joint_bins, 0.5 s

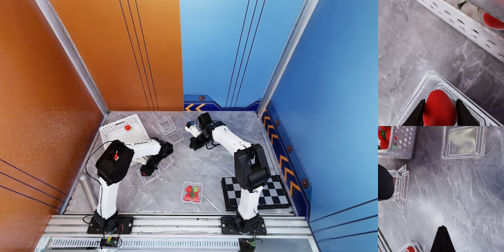R joints 24 107 83 -45 -27 -8, 364 -69 130, 12 54 -83, 62 -69 -36, 0. L joints -35 120 77 -72 -22 -109, 261 193 25, -9 52 -85, 91 -29 -28, 39. Camera -132 -66 892, 65 1 -76, 1 -100 -1

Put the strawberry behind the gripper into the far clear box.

128 128 128 128 128 128 2 131 102 160 78 127 133 110
